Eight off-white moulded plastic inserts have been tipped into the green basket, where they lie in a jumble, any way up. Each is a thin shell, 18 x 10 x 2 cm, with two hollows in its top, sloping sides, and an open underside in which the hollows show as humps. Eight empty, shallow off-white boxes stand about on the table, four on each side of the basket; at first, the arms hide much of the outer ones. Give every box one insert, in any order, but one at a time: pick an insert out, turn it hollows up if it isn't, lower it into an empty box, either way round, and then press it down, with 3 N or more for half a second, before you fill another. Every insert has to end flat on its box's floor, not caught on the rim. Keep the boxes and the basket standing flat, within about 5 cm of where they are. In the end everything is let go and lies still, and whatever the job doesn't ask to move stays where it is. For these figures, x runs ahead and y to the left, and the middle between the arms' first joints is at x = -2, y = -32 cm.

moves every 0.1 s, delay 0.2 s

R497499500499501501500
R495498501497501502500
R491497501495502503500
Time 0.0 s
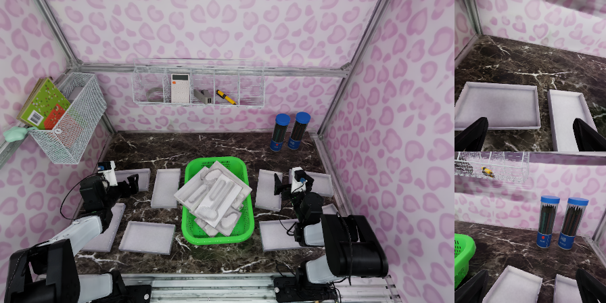C550 R560678370484504599598494517092 L402685368503541591598482505091

R490494502494503504500
R487493504492505505460
R486494504489507506460
R485495502486508507460
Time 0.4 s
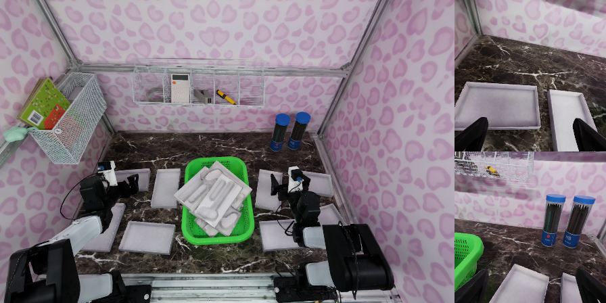C550 R555676370482508598598496518073 L402685368503541591598482505091

R486496500484509507469
R486498498482511507478
R485500496481511507493
R484500493480512507500
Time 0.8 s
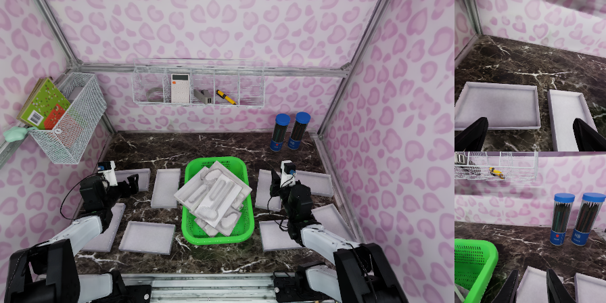C550 R546671370484516597599504516022 L402685368503541591598482505091

R485498491480513507500
R485496488480513507500
R485495486481514506500
R484494484481514506500
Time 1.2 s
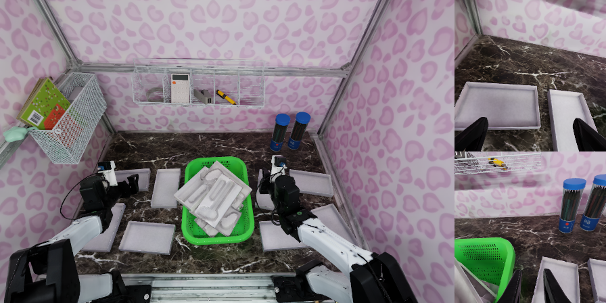C550 R536669368487532594599513509022 L402685368503541591598482505091

R483494482481514506500
R482496481480515505500
R482498480480515504500
R482498478480515504500
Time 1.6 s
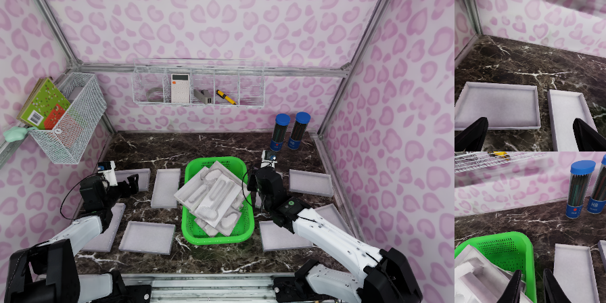C550 R526663364490546588598522500022 L402685368503541591598482505091

R483498477481516504500
R482498475481516504500
R481499474481517503500
R480500473480517503500
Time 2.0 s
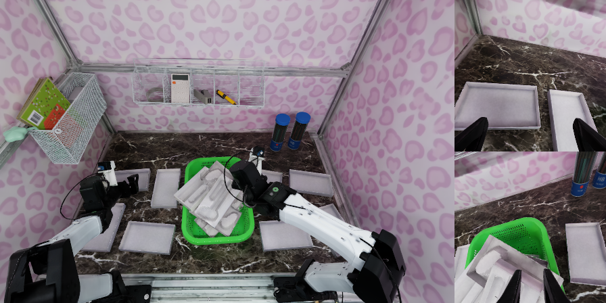C550 R514660358494561579595527487022 L402685368503541591598482505091

R479502472479518503500
R481512473478519503500
R482521474477519503500
R489533479478517501500
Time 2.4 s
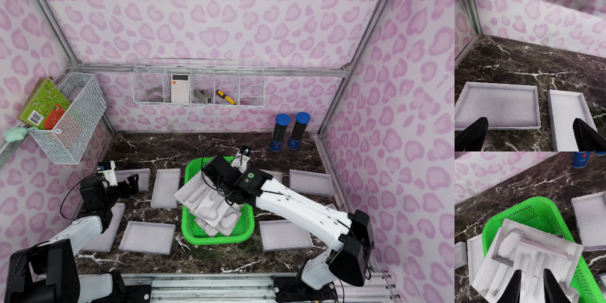C550 R501659352498574567591530470022 L402685368503541591598482505091

R493536484480515501500
R499531488485512501500
R500523492489509501500
R502511495493506500500
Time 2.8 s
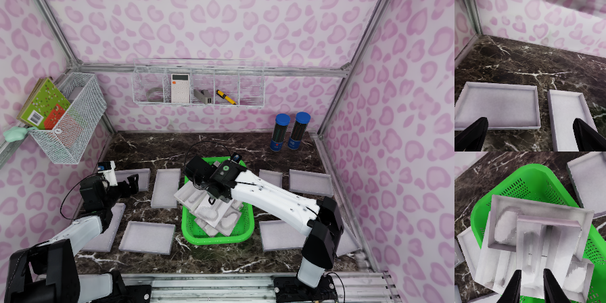C550 R496670348504586551585524453022 L402685368503541591598482505091

R504505496496504499500
R505502497497503498500
R506500498498502498500
R506499499499502497500
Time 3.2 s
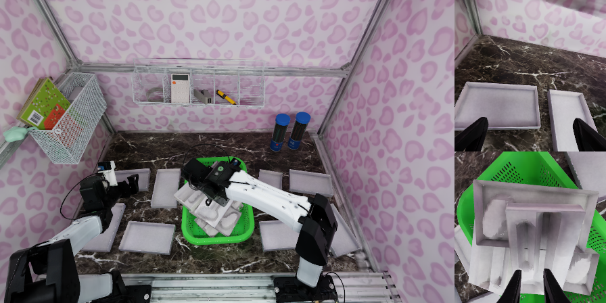C550 R494672347503588547582524449022 L402685368503541591598482505091

R507499499499502497500
R506499500499502497500
R505500500
R504500501
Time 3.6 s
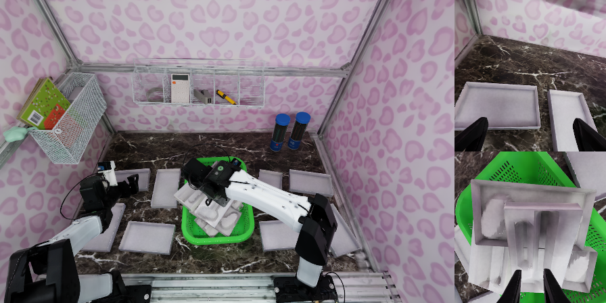C550 R495672346504589546582523448022 L402685368503541591598482505091

R503500501
R502499502
R501499502
R500499502
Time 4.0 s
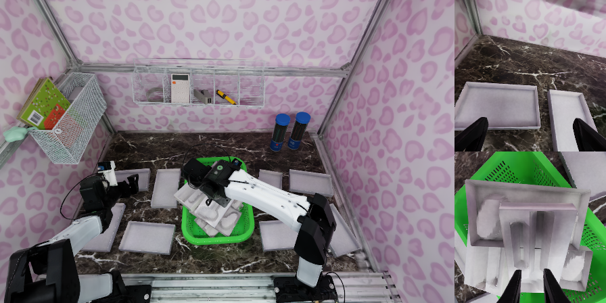C550 R496673346506589545582521447022 L402685368503541591598482505091

hold
hold
hold
hold
hold
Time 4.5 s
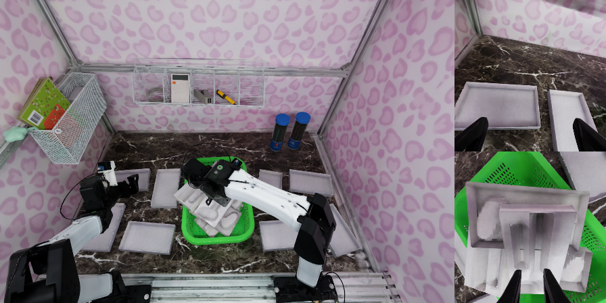C550 R496672346507589546582521447022 L402685368503541591598482505091

R501509507502501501500
R502517512503501501500
R503519512
R501519510
R497516509502499502500
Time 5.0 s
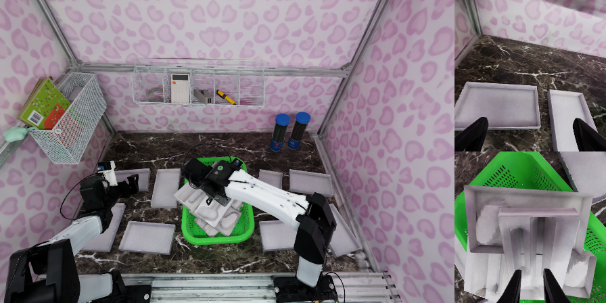C550 R497676349508588546580522445022 L402685368503541591598482505091

R497515507
R498516505
R498514504500497501500
R498515502500497501500
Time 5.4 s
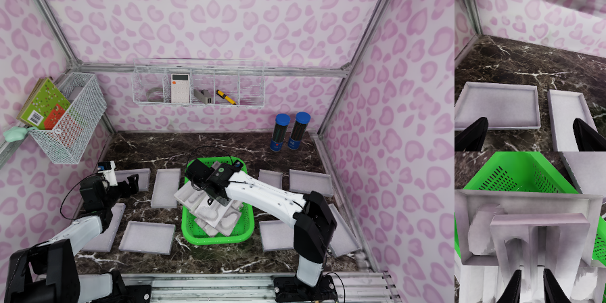C550 R497679351506588548580525445022 L402685368503541591598482505091

R498514502499497501500
R496512501500496501500
R495512501500496501500
R495512500500496501500
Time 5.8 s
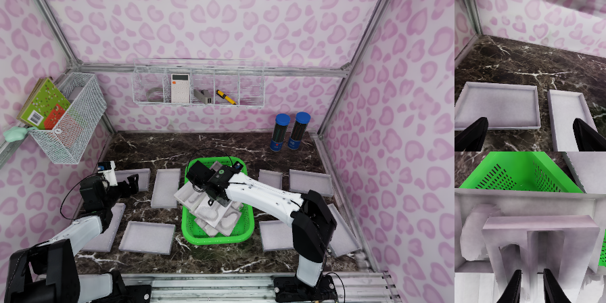C550 R497682352506587549580525445022 L402685368503541591598482505091

R496510499499496501500
R497508498499496501500
R498507498499497500500
R498506497498497500500
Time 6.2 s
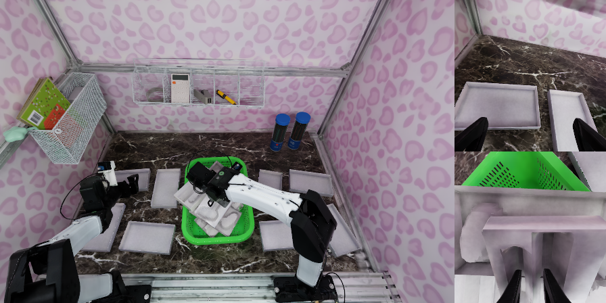C550 R496683353504587550580527447022 L402685368503541591598482505091

R499505497498497500500
R499505497
R499504497
R499501498
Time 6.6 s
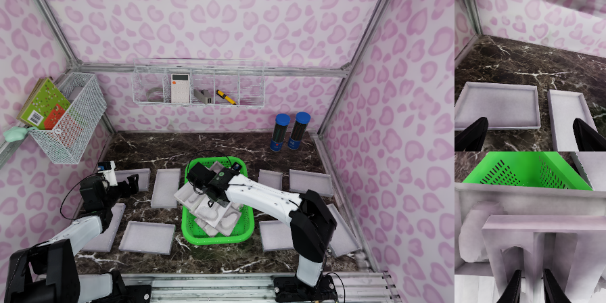C550 R496685352504587549581526448022 L402685368503541591598482505091

hold
hold
hold
hold
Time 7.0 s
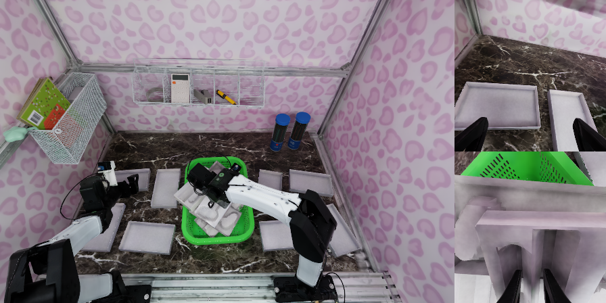C550 R495685352503588548582525449022 L402685368503541591598482505091

R500499500501501500478
R500499500501501500478
R501499500501501500490
R501499500500501500492
